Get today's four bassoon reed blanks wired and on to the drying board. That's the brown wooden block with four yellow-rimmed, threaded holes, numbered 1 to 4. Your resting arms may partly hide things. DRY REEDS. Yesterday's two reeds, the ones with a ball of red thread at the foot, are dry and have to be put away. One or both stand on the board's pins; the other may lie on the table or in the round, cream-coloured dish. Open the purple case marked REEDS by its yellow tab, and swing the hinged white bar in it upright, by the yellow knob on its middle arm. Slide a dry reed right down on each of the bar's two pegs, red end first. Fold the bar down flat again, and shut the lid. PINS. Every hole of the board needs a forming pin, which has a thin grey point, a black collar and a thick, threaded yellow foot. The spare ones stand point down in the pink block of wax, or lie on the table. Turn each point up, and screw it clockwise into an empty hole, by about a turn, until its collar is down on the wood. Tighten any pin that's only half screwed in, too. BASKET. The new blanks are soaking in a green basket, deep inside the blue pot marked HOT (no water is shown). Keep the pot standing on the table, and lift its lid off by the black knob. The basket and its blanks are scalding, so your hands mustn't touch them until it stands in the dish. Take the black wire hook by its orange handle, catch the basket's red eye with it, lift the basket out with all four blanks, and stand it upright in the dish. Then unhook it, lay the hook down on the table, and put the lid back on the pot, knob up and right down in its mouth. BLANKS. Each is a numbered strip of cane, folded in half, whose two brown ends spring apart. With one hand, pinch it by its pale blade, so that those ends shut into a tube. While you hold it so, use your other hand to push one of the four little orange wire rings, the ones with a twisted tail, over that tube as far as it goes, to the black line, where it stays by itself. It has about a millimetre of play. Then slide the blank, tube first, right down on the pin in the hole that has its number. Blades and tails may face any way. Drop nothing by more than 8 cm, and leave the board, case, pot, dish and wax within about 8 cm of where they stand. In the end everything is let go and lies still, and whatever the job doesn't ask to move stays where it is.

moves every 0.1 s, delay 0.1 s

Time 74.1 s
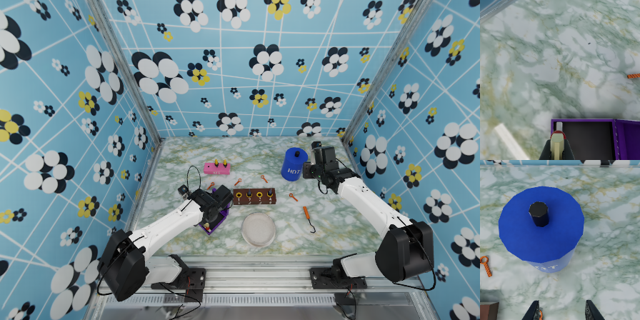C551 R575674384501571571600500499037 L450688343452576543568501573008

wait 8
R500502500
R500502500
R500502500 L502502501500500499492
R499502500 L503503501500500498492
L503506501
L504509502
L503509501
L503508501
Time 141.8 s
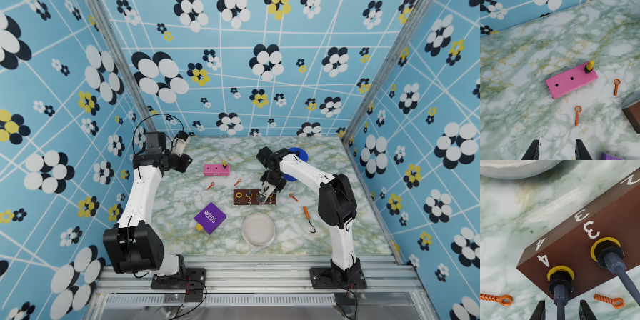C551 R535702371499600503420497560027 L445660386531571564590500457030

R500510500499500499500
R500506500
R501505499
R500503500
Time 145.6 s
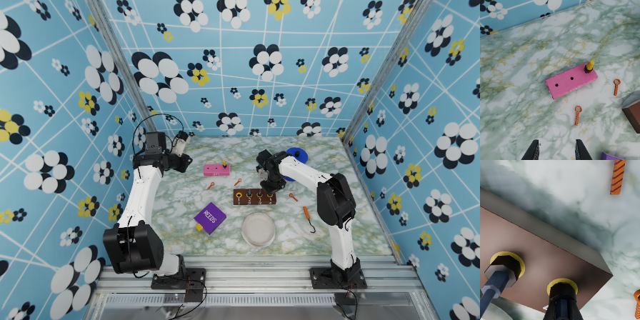C551 R535706370500600502589499546011 L445660386531571564590500457030

R499504501499545501500
R499504501499545501500
R499505501500545501500
R499506501499545501500
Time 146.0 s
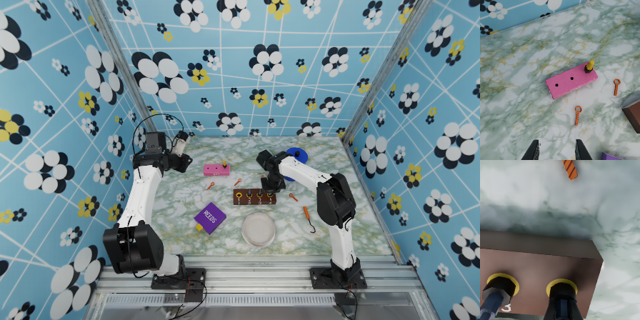C551 R535706370500600501600500505011 L445660386531571564590500457030

R499506501499544501500
R500506501499544501500
R500506502499545501500
R500506501499545501500
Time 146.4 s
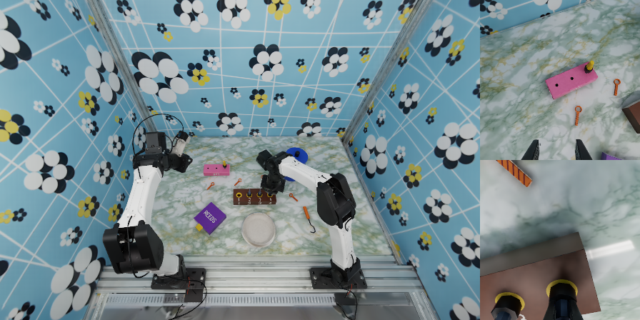C551 R535707370500600501593501464011 L445660386531571564590500457030

R500506501499545501500
R500505501499545501500
R500500500500500500500
R500500500500500500500
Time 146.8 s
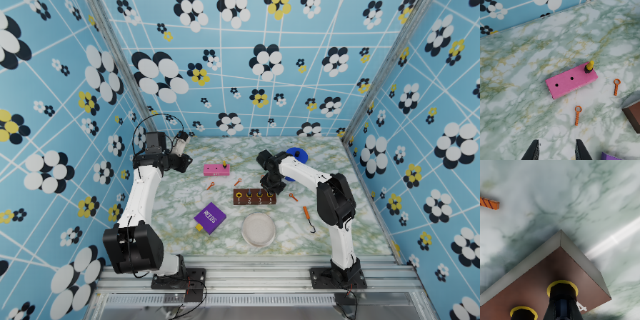C551 R535707370499600501574502433011 L445660386531571564590500457030

R500500500500496500500
hold
hold
R500500500500501500517
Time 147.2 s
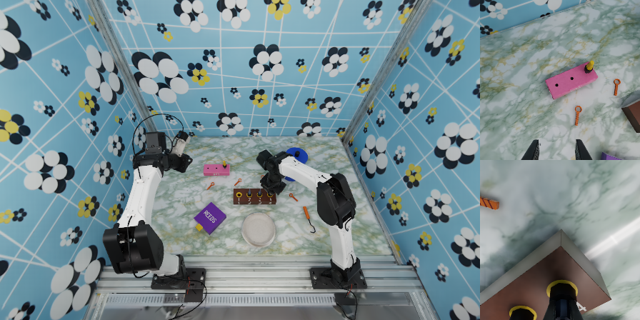C551 R535707370499600501575501434011 L445660386531571564590500457030

R500500499500501500517
R503497496498500499511
R504493494497500498500
R504481496
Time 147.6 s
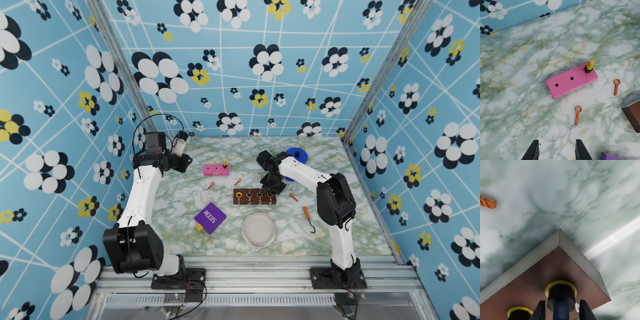C551 R535707369499600501575501434027 L445660386531571564590500457030

R505470497499499498500
R504458505504494497500
R502450514510489496500
R494449530520479494500
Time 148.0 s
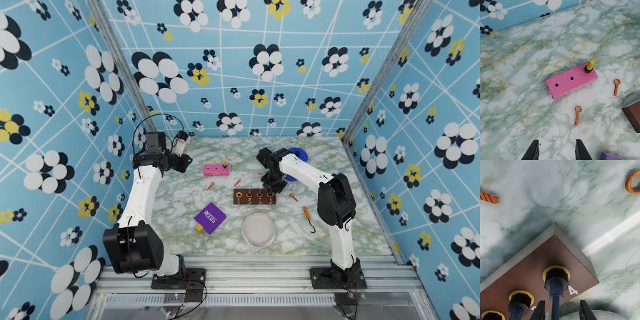C551 R535701369501600500576499435028 L445660386531571564590500457030

R488450542528471493500
R469456554536464493500
R451459564543460494500
R431463570547460497500
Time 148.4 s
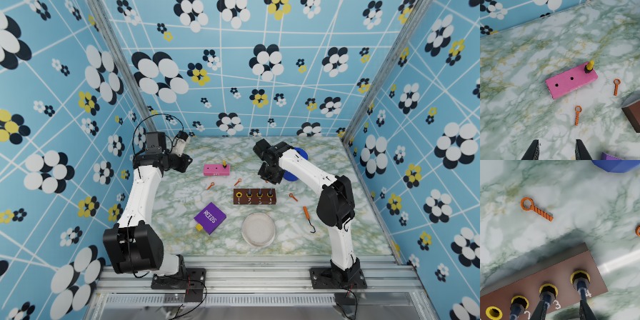C551 R531691379503598522591506458028 L445660386531571564590500457030

R417467574550462499500
R409476569550466500500
R404484563549469500500
R411491549545473500500
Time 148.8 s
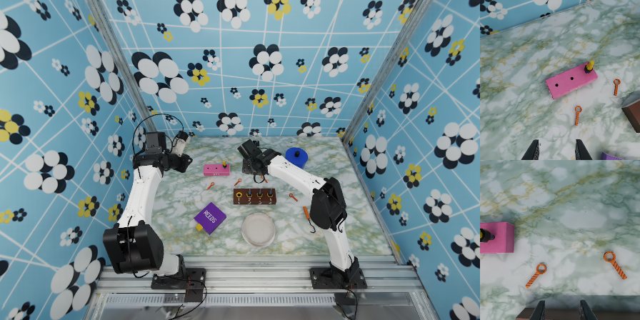C551 R509688395489582556599513501028 L445660386531571564590500457030

R419496538540477500500
R442498525530484499500
R459498518522489500500
R476490513516495501500
